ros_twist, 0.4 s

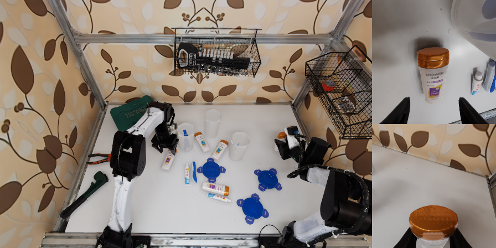R 409 -362 115, 90 24 -38, 30 -95 12, 41. L 379 157 63, -21 -13 -97, -29 -94 19, 62. Camera -119 61 887, 63 1 -78, 0 -100 -1

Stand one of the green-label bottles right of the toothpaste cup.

right_twist: {linear: {x: 0.005, y: -0.112, z: -0.046}, angular: {x: 0.17, y: 0.01, z: -0.13}}
right_gripper: {position: 0.034}
left_twist: {linear: {x: -0.003, y: 0.000, z: -0.003}, angular: {x: 0.00, y: 0.01, z: 0.00}}
left_gripper: {position: 0.062}
